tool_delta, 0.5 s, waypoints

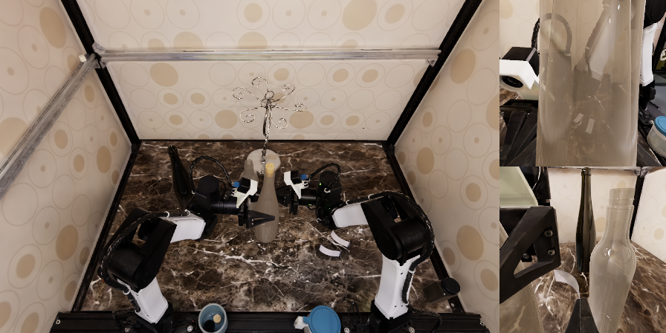R 64 729 482, -99 2 11, 11 2 99, 0. L 59 682 404, 100 1 -8, -8 -2 -100, 66. Camera 899, 0 77 63, 100 0 0

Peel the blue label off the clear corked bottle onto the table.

R500503485498500500499 L500500500500500500460
